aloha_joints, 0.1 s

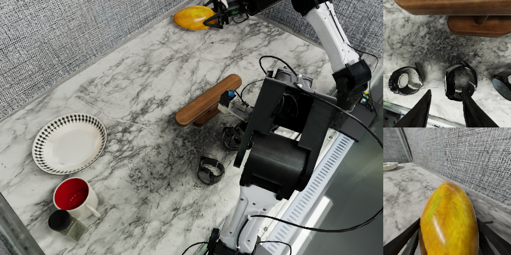R joints -19 151 104 18 -64 -25, 610 -351 40, 65 73 -21, 74 -67 -1, 89. L joints -71 103 68 -59 -26 -74, 163 44 59, 39 22 -89, 6 -98 -21, 51. Camera -6 421 693, 37 -42 -83, -75 -66 0
[-1.247, 1.805, 1.184, -1.037, -0.455, -1.293, 0.56, -0.330, 2.640, 1.819, 0.320, -1.119, -0.442, 0.97]

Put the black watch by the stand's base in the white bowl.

[-1.219, 1.822, 1.136, -0.938, -0.445, -1.253, 0.54, -0.348, 2.589, 1.788, 0.265, -1.137, -0.474, 1.00]
